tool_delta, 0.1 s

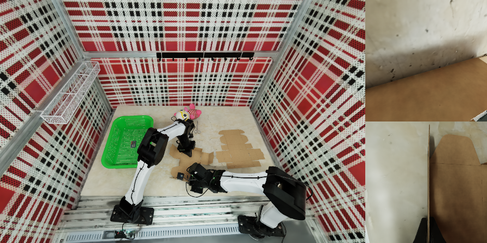R 57 835 288, -43 86 27, 21 -20 96, 1. L 65 839 457, 33 90 -28, 90 -39 -17, 0. Camera 855, 1 75 66, 100 -2 0

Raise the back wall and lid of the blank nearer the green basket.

R504505495518501509499 L501494507503500500500
